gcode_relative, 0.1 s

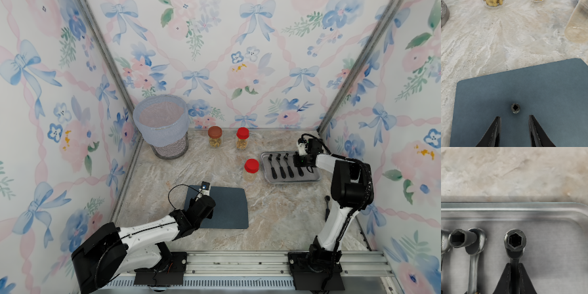R 485 -356 34, 55 3 -83, 5 -100 0, 10. L 237 134 80, 74 -19 -64, -26 -97 -2, 30. Camera -117 74 901, 63 0 -78, 0 -100 1

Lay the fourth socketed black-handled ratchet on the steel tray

T1 G91 G1 X0.4 Y0.0 Z-0.4 A0.0 B0.0 C0.0 S0.0
T2 G91 G1 X-0.2 Y0.0 Z-5.7 A-0.2 B-0.1 C0.3 S29.3
